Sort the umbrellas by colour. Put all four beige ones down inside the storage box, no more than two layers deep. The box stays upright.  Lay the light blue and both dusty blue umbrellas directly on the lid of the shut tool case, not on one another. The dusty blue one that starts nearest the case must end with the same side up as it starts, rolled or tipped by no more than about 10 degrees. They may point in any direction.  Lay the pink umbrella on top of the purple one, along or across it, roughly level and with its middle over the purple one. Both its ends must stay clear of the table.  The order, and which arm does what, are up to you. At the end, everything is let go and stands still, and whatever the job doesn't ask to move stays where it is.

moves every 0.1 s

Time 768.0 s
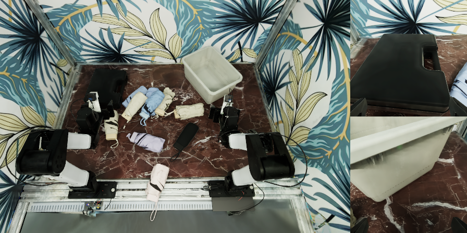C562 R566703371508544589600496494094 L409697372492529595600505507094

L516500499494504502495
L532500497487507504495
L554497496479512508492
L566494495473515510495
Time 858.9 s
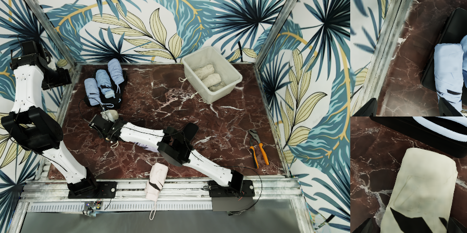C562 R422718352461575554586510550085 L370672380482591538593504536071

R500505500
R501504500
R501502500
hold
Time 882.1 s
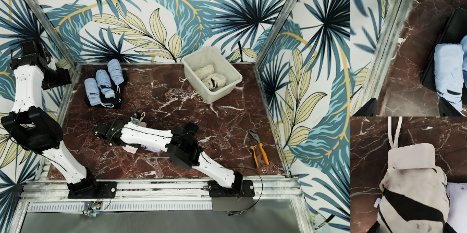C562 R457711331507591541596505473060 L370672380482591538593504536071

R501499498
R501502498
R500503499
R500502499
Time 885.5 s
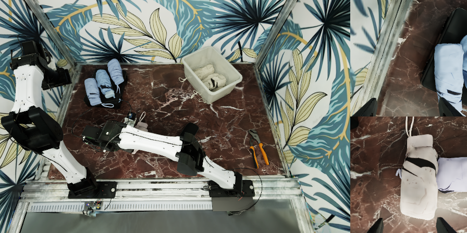C562 R453690320496590543595517474060 L370672380482591538593504536071

R503494502
R502501501
R501505500
R500506500
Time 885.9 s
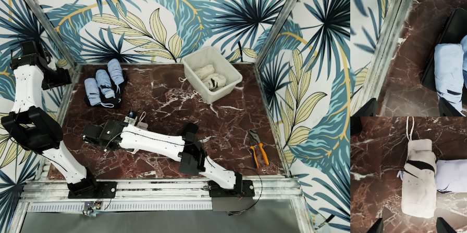C562 R454688320495590544595518473060 L370672380482591538593504536071

R500505500
R500505500
R500505500
R499504500
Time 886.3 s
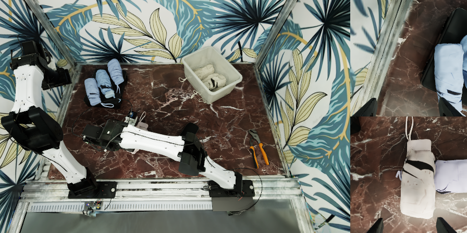C562 R454688320496590544595517473060 L370672380482591538593504536071

R499503500
R499503500
R499502500
R499502500
R499502500
R499502500
R499502500
R498502500
R499502500
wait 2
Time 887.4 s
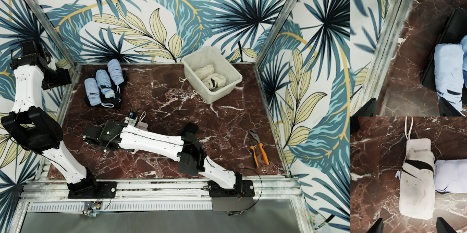C562 R454689320497590544595516473060 L370672380482591538593504536071

hold
hold
hold
hold
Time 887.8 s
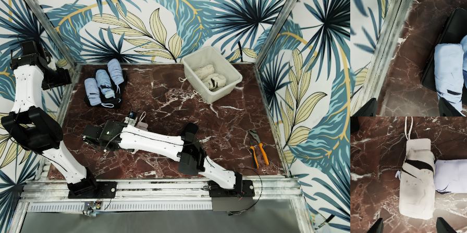C562 R454689320497590544595516473060 L370672380482591538593504536071

hold
hold
hold
hold
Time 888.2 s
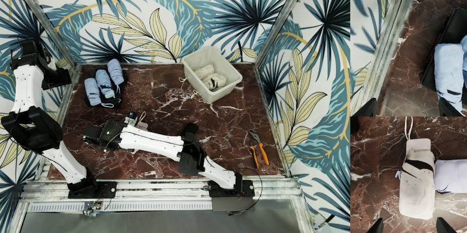C562 R454689320497590544595516473060 L370672380482591538593504536071

hold
hold
hold
hold
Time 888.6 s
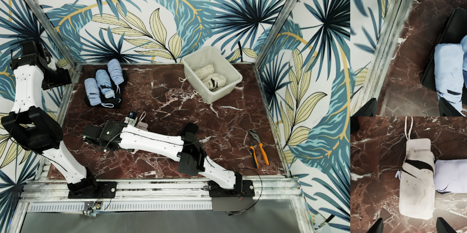C562 R454689320497590544595516473060 L370672380482591538593504536071

done
